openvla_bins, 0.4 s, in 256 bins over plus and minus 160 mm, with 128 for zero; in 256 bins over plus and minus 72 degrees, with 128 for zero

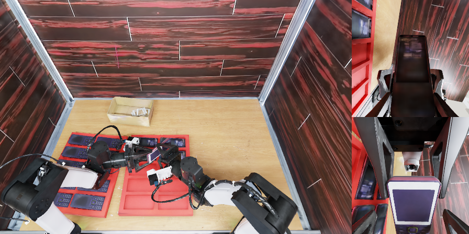R -63 151 813, -71 -43 56, -1 -79 -61, 88. L -106 156 800, 99 -11 13, 0 -79 -62, 53. Camera 879, -1 -63 -77

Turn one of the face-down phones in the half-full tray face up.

128 127 128 128 128 128 254 128 128 128 128 128 128 35
